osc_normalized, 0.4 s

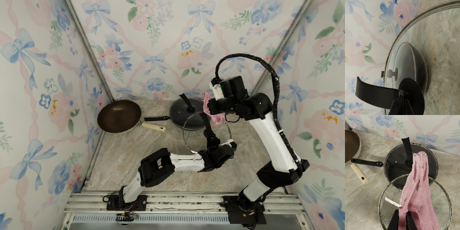R 349 -105 388, 66 28 -69, 34 -94 -5, 9. L 310 -157 171, 96 -13 -24, -26 -16 -95, 6. Camera -118 78 882, 63 -1 -77, 1 -100 1

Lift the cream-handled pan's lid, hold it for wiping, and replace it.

[-0.108, 0.285, -0.203, -0.004, 0.068, -0.151, 1.00, 0.032, -0.001, -0.046, 0.063, -0.030, 0.019, 1.00]
